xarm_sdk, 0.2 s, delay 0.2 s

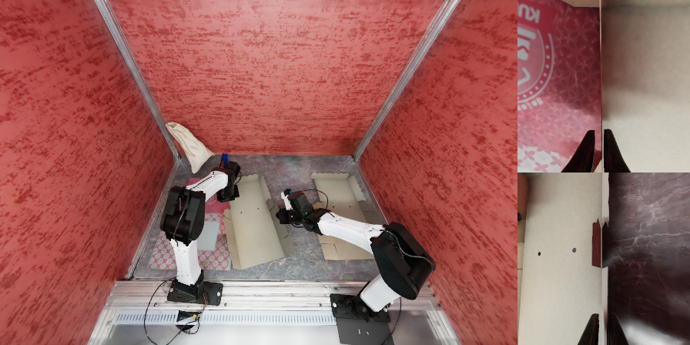R 318 -7 54, 37 52 -77, 31 -85 -42, 8. L 392 251 37, 14 13 -98, 34 -94 -8, 8. Camera -43 67 800, 63 4 -77, 8 -100 1
right.set_servo_cartesian([318.0, -7.1, 54.2, -151.2, -28.3, 5.1])
right.set_gripper_position(76)
left.set_servo_cartesian([392.1, 251.0, 36.9, -175.6, -10.1, 19.2])
left.set_gripper_position(75)

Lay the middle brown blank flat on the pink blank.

right.set_servo_cartesian([318.9, -7.8, 56.2, -151.2, -28.8, 4.6])
right.set_gripper_position(0)
left.set_servo_cartesian([394.4, 249.7, 37.9, -175.7, -10.1, 19.7])
left.set_gripper_position(0)
